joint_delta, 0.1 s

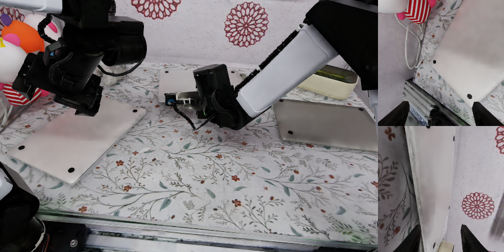R joints 46 121 60 34 35 -74, 427 3 72, 93 13 -35, 35 6 94, 49. L joints -36 77 61 -87 -39 -50, 195 296 173, 24 61 -76, 25 -79 -56, 81. Camera -149 22 431, 76 3 -65, 7 -100 4

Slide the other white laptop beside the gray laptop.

R510539531505511509501 L501500500501496500501
